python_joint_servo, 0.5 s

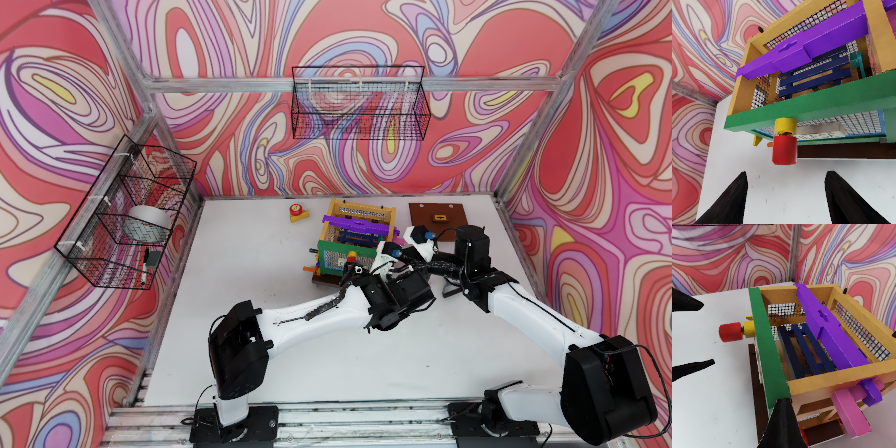R joints 16 77 45 5 -42 -23, 335 -95 222, 47 82 -32, 88 -47 7, 0. L joints -67 106 89 -58 -61 -31, 290 9 224, 85 24 -47, -9 -81 -57, 54. Camera -119 63 905, 63 -1 -77, -2 -100 -1
right.servo_j([0.281, 1.344, 0.785, 0.092, -0.735, -0.400])
right.gripper.move(0.000)
left.servo_j([-1.168, 1.845, 1.561, -1.005, -1.065, -0.540])
left.gripper.move(0.054)

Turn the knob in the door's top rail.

right.servo_j([0.294, 1.354, 0.777, 0.070, -0.741, -0.399])
left.servo_j([-1.154, 1.689, 1.384, -0.755, -1.010, -0.805])
